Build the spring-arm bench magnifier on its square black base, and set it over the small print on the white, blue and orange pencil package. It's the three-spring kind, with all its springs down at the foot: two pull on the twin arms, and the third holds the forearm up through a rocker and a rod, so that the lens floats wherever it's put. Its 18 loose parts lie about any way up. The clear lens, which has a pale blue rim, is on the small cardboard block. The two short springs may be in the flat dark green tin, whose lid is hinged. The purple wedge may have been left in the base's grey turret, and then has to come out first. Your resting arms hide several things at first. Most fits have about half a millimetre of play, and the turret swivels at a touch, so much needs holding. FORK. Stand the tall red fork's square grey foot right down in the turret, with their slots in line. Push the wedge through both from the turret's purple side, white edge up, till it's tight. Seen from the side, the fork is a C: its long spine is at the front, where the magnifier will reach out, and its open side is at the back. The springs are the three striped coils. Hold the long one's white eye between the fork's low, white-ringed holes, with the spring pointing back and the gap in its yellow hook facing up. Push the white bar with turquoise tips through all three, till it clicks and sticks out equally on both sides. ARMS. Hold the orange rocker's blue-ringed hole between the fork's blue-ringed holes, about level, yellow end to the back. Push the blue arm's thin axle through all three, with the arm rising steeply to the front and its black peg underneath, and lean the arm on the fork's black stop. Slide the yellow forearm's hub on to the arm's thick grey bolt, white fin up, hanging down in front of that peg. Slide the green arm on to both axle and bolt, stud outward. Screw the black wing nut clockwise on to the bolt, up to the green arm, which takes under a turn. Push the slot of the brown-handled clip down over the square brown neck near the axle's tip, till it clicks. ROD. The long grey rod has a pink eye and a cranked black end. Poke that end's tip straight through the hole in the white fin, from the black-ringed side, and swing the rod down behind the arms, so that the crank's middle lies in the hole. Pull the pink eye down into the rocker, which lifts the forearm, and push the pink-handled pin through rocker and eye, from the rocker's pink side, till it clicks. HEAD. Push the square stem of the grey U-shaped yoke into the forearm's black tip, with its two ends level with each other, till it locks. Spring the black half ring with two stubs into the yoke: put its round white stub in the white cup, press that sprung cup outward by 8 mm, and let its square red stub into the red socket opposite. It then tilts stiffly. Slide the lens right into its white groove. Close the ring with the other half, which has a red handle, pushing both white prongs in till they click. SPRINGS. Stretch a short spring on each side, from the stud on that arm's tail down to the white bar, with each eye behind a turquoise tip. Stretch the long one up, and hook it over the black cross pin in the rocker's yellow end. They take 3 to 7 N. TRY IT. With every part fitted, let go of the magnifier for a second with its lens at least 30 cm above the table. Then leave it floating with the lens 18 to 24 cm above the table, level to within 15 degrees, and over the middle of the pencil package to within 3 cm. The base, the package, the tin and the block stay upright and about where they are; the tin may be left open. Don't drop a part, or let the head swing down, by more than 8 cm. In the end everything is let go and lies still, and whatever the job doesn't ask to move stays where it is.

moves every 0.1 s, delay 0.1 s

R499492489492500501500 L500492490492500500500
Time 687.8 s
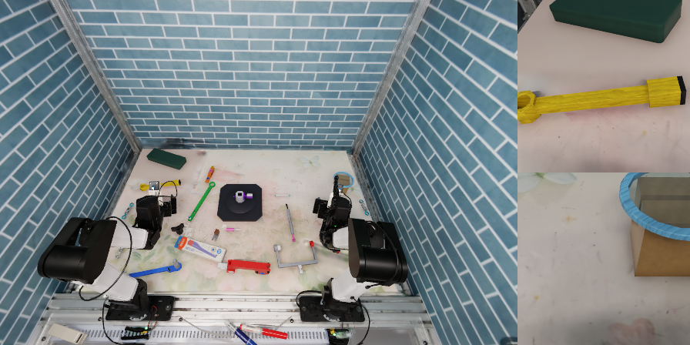C550 R576700382520544588598497479092 L401696384475537589596518520093

R499483479484500502500 L500485480484500501500
R498458480487500502500 L502461480486502500500
R499440486491500501500 L504446483489503499500
R496445479489499501500 L508453476486505498500
R493454470486498502500 L513462467482508497500
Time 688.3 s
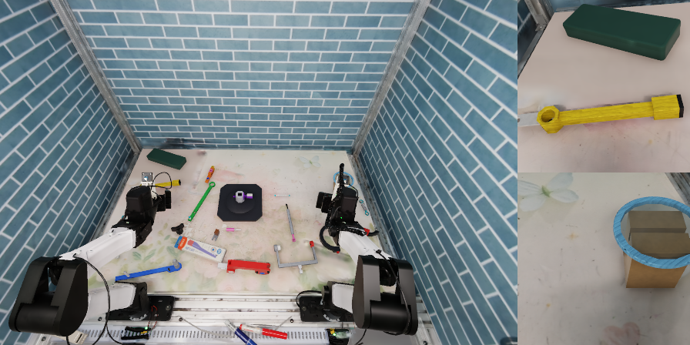C550 R576683379520548585598497479092 L401679380475541588596519518093

R488458459484496503500 L517466457480511495500
R486457452484495503500 L521464451481513494500
R484456447484494503500 L524463445481515493500
R482456443484494503500 L525463443481515492500
R480458441483494504500 L526464441480516492500
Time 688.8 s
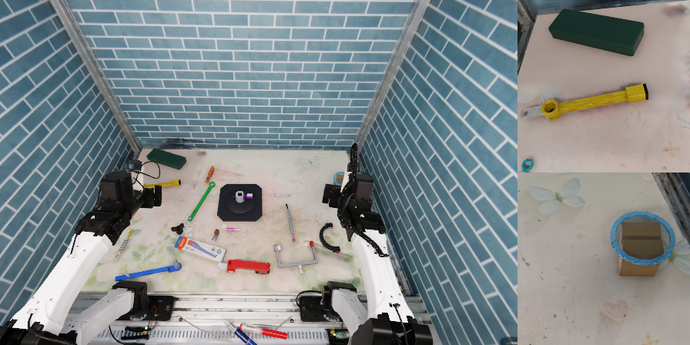C550 R573659366517557581598497482092 L406656366488553584599515504093

R480459439482493504500 L526464440480516492500
R482460437482494504500 L526465438479516492500
R482462436481495504500 L525465437479516493500
R483466450486495503500 L521469451484514494500
R486469464491495502500 L517475466489511496500
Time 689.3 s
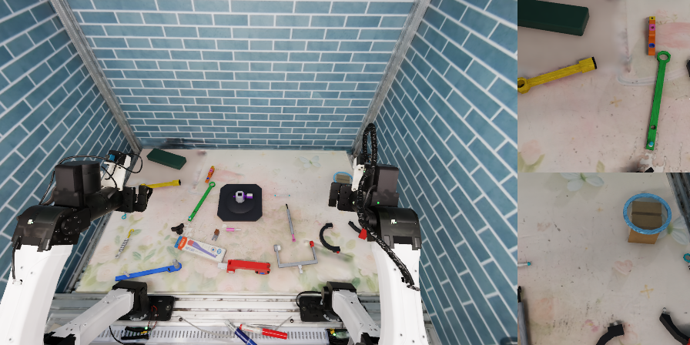C550 R567635346509565576599499489092 L414633347507563577599505486093

R490475477494496502500 L514478477493509497500
R491471484498497501500 L512472483497508497500
R494479488 L509478488499506498500
R496489491 L506490491499504499500
R500499493 L504501493497503500500
